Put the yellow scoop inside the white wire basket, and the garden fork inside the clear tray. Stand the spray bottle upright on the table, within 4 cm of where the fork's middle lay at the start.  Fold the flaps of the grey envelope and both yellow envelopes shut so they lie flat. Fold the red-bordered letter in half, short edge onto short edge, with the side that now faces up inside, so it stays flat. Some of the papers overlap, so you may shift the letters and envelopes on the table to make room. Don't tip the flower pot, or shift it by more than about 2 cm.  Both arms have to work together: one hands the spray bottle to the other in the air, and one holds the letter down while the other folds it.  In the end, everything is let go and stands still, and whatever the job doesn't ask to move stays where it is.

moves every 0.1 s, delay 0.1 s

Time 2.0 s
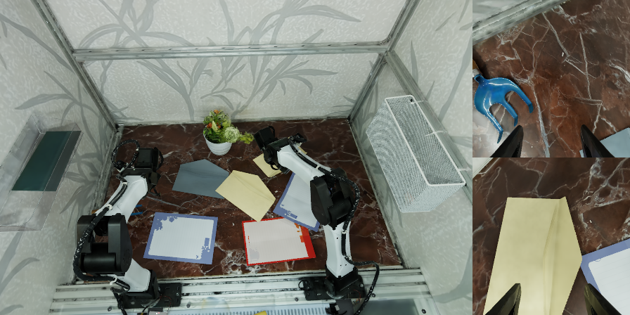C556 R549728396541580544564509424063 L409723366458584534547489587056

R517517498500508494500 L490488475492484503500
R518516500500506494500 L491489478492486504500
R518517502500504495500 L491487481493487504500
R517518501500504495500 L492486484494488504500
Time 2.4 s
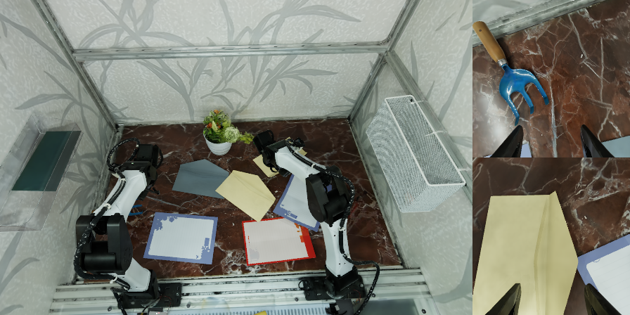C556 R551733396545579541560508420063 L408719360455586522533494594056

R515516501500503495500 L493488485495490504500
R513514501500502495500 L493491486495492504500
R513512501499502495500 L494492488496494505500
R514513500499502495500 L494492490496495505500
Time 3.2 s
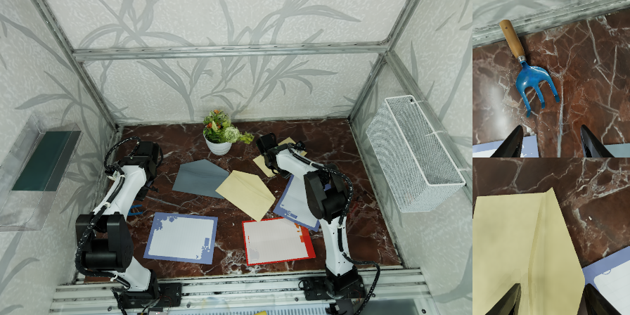C556 R553739397545579542558509419063 L407717357453587514524497597056

R511505497498501494500 L494494496497498504500
R511505496497501494500 L495494496498498504500
R511505496497501494500 L495495496498499504500
R510505496497501495500 L497497497499499503500
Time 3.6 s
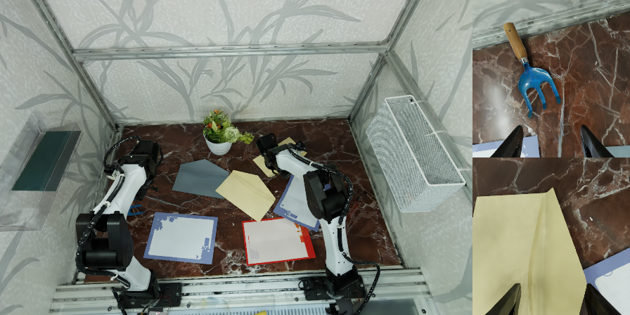C556 R554740398547578541558508419063 L406716357451586513522498597056

R508503496498501496500 L498498498
R505500497
R502500497
hold
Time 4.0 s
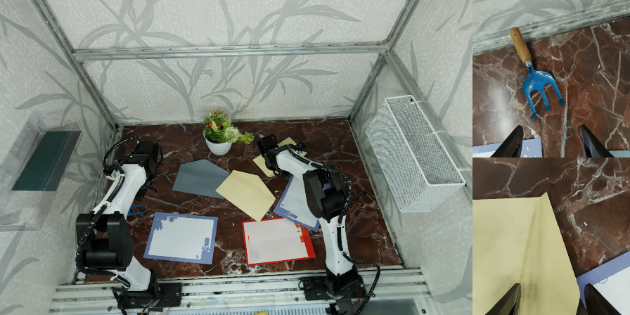C556 R556740397549577540558506419063 L405715356449585512522500598056

hold
hold
hold
hold
R497499503500500501460 L490506498502497500500
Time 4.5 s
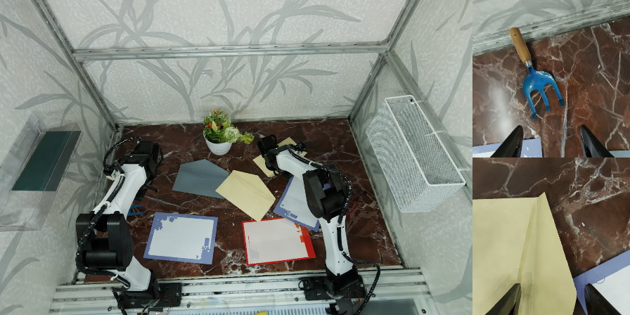C556 R556741397550577540558505418063 L405715356449585512522500598056

R495499505500500501460 L478512494505494501500
R494497508500500501460 L469519491507491502500
R492495511501500501477 L463520488508490502500
R493497508497499499488 L462516493511490503500
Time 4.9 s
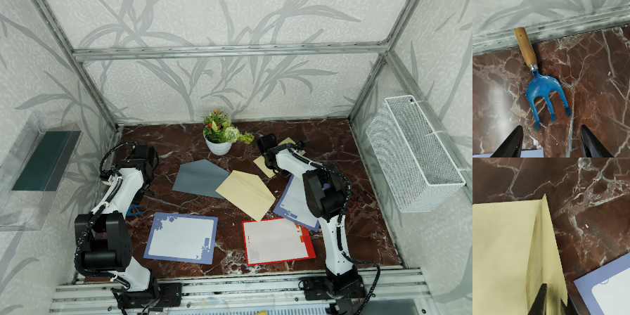C556 R555739399550576541558506418007 L400720353448585509516499599056

R492498507494497497500 L463513496512491503500
R492498506490495494500 L463513496512491504500
R493498505487493491500 L463514496512491504500
R495498502485492489500 L464515497512492504500
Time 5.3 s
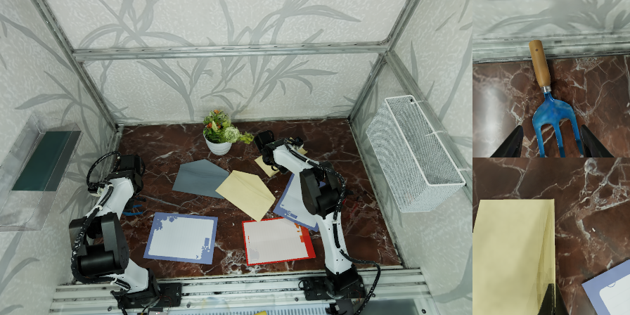C556 R554739401553576537559499419001 L389727349445583509503491600056

R496498499483491488500 L465515498512493504500
R496498497482491487500 L469516502510495504500
R496498496482491487500 L474518505508498504500
R497498494486493490500 L482515506506500503500
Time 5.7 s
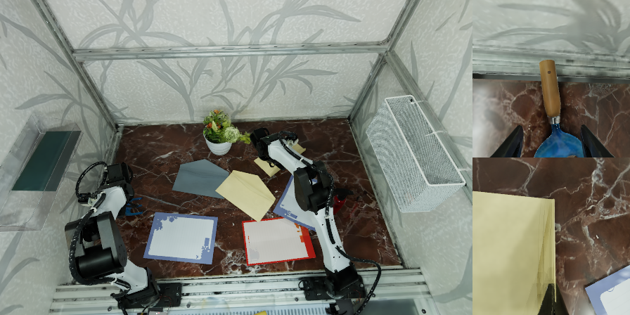C556 R553739404559575530564480426001 L378732347441580511494482598056

R499498492489494492500 L487518505503501502500
R499498493491496494500 L489517504
R498498497494497496500 L490517504
R496498499496497497500 L491516501
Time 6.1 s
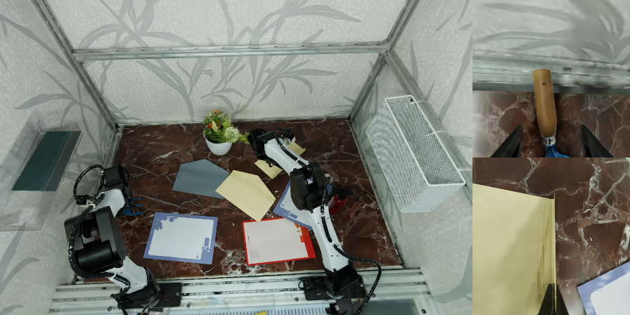C556 R554739402563573526565469430001 L375737348439579513494480598056

R496498498496497498500 L493515500
R495498499497497498500 L494514500
R495498500497498498500 L495514500
R495498500498498498500 L495514499
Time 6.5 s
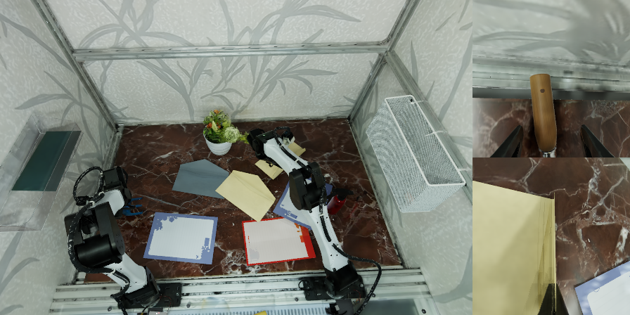C556 R554739402564572525565466432001 L373739349439578513494479598056

R495498500 L496513499
R495498499 L497511498
R495498500 L499509498
R495498501 L500508497
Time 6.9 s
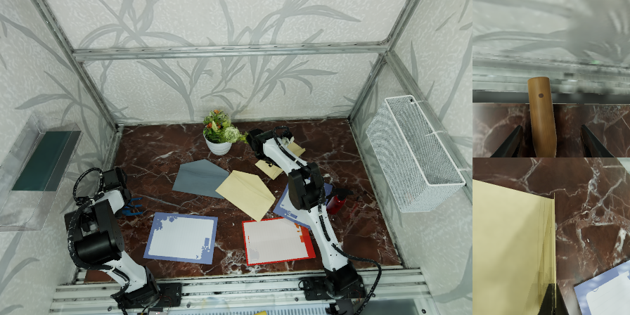C556 R554739402565572524565463433001 L372741349438578513494479598056

R497498501 L500508497
L500508496
L500507497
L500504499
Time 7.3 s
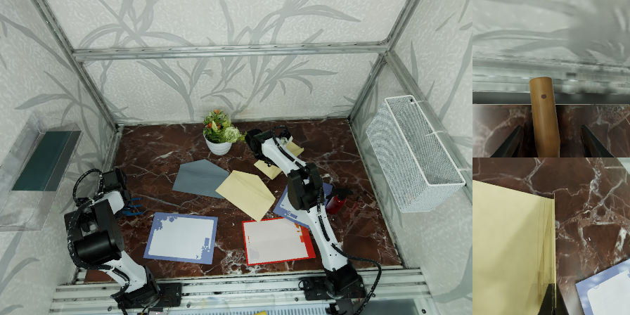C556 R553739402565572525566463434001 L372742348439578513495480598056

L501502501
hold
hold
hold
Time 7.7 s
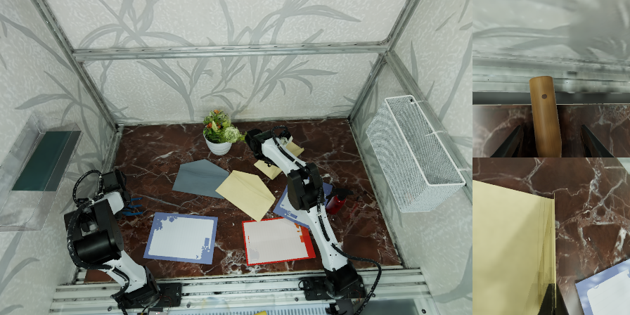C556 R553739402565572525566463434001 L372743349440579514495479598056

hold
R493492507505500505540 L500502499500500500460
R487484514511500510540 L500504499500500500460
R485482517512500512531 L500504499500500500463
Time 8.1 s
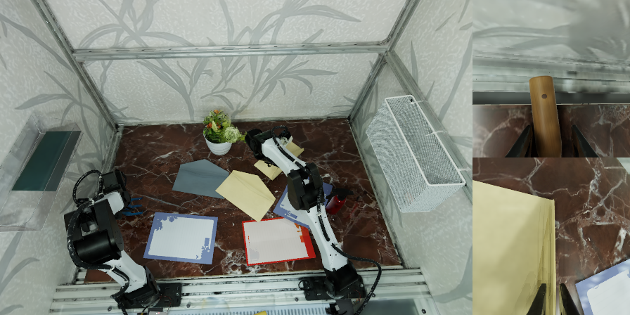C556 R552739402565572526566465434040 L372743349440578514495479598024

R483479517513500513506 L500504499499500500476
R480483519516500516500 L500504499499500499477
R476487522519500520500 L500504498499500499477
R476497522520499521500 L502499498
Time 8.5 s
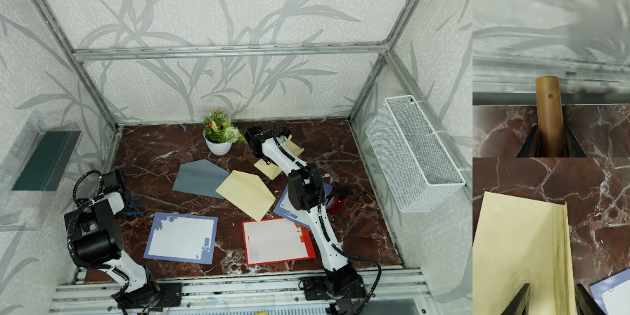C556 R550739406560574532568474431045 L372743349439578515495478597024

R475506522519499521500 L503495498
R479512519516499517500 L506485498
R482514517512500513500 L509475498
R485510515510500512500 L512466498
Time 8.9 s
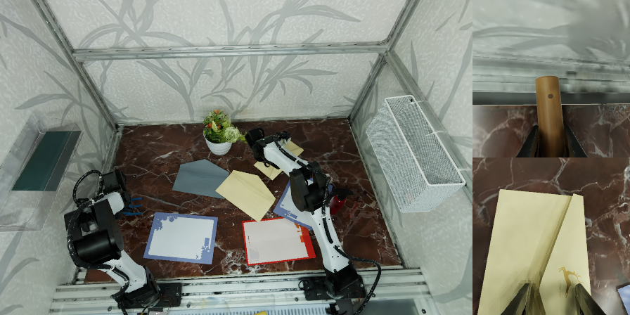C556 R547743408552575540570489429045 L372743348440579513495480598024

R487511511507500510500 L511457502501501501490
R490511506504500508500 L513454507502504503490
R489511505503500509500 L515455507502506503490
R489511505503499509500 L517459506501508504490
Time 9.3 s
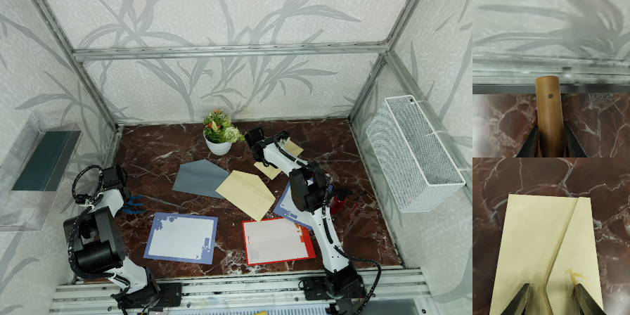C556 R546743410551574544570494429045 L377734349441580515499481598024

R490511504502499509500 L518459505500511505490
R490509504502499509500 L518459507499513506490
R489506503502499509500 L518458508499515507490
R488488503502499509500 L521454510499518508490
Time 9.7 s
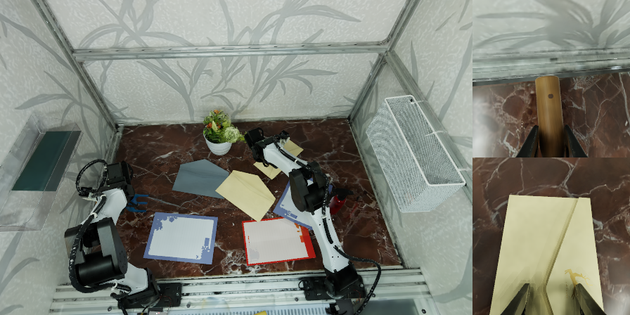C556 R546743411551574544570494429045 L383726350442579520513484598024

R489470503502499509500 L525450510499520509490
R488458502502499509500 L524450510499520509490
R489447501503499508500 L521452509500518509490
R485447494503497507500 L518456506499516509490
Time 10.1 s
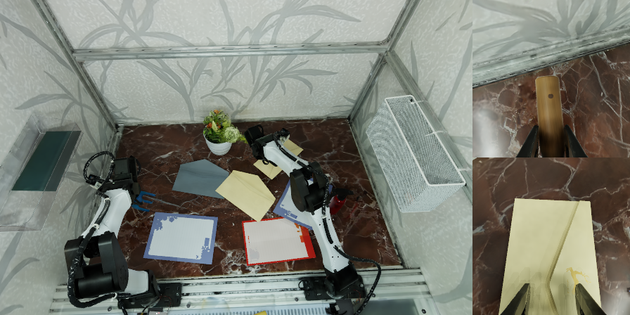C556 R544739411549575544571495430045 L391718353444577530532487594024

R481448487502495507500 L518459505499516508490
R470454480502492507500 L518456505499516508490
R462460476502490507500 L518453505500516509490
R462469475501490506500 L517454505501515508490
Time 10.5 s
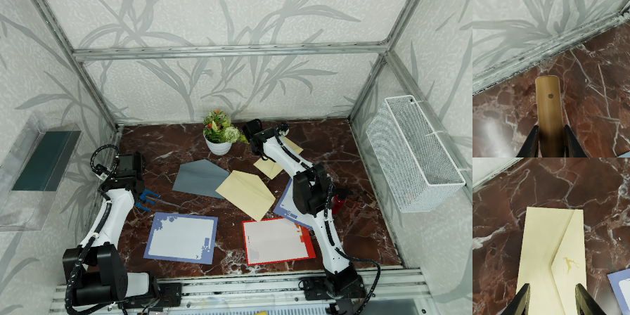C556 R538725407545576548575497433045 L398709356446575537550494586024

R463475473500489505500 L516453503500515509490
R465477473499489505500 L514452502499515510490
R468478474500490505500 L512453501499514510490
R467474474500489506500 L510451499499514510490
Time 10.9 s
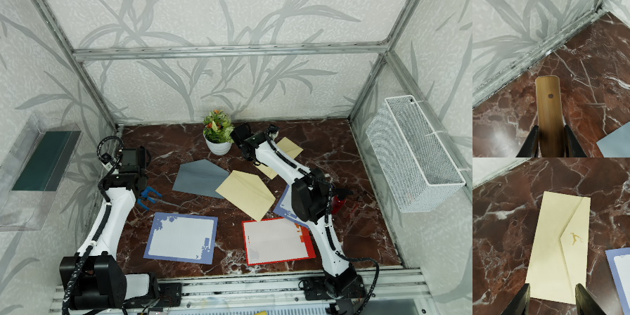C556 R529722400541576550581496441045 L403701358448574543563499578024

R466473473500489506500 L509450496499514511490
R468474475500489506500 L507452495499513511490
R467475473500489506500 L506450494499513512490
R467476470499488505500 L504449493498512513490
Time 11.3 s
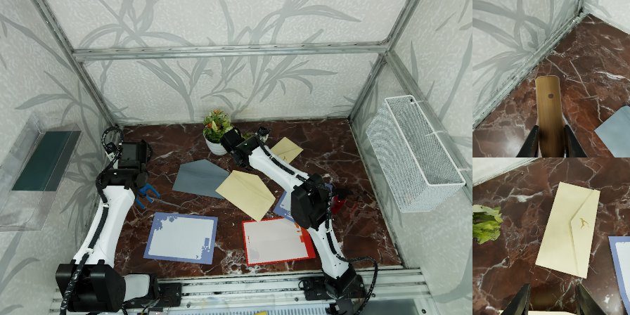C556 R519716392534577554587497450045 L406691359449572547573507568024

R469477471499489505500 L502450493498511513490
R469477468499488505500 L500449491498510513490
R470476467499488505500 L498451489497510514490
R473477468499489505500 L497454488497509514490
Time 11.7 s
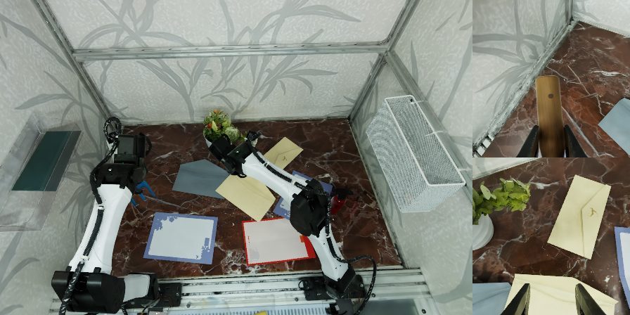C556 R509711382527577558592496462045 L407678358448569550581519556024

R473476466499488506500 L497455488497509514490
R474477464499488505500 L497455488496509515490
R477479465498488505500 L497456489497509514490
R477479463498488505500 L496456489496509514490
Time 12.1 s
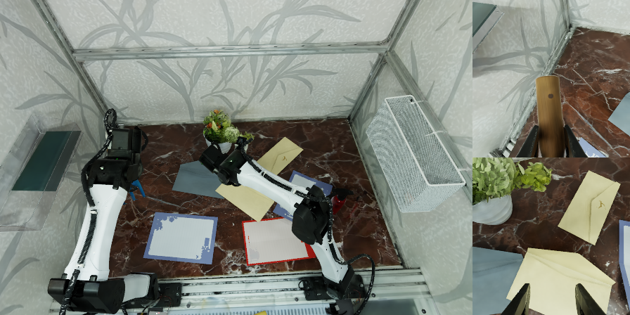C556 R501706372520577560596496473045 L407667356446566553583531546024

R478480461498487505500 L496457489495509515490
R480481462498488505500 L496459489496508514490
R480481460498488505500 L497458489496509514490
R481481459498487505500 L496457487495509515490
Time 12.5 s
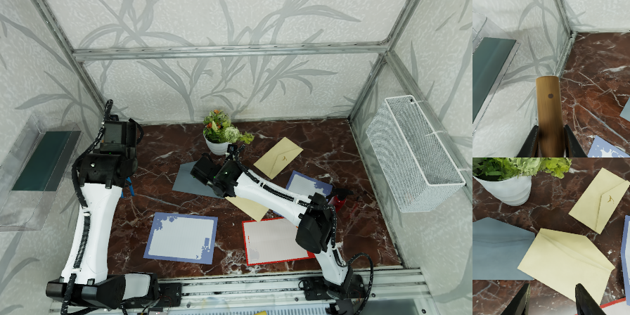C556 R494702361512578562599496485045 L406657355444563554583543536024

R484483460498488505500 L497458488496509514490
R484483458497487505500 L496459488496509514490
R484482457497487505500 L495459487495509514490
R486484459497488505500 L495461487496508514490
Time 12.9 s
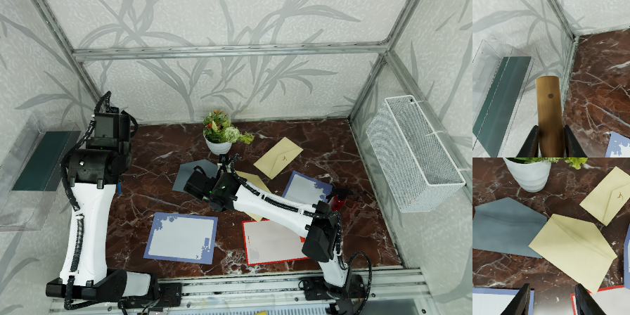C556 R490699350506578562600496496045 L406647354443560556581553526024

R488485456497487504500 L490462487496508514490
R490486455497486504500 L484464486496509513490
R491486457497487504500 L483466487496509512490
R492485456497486505500 L477471489497508510490
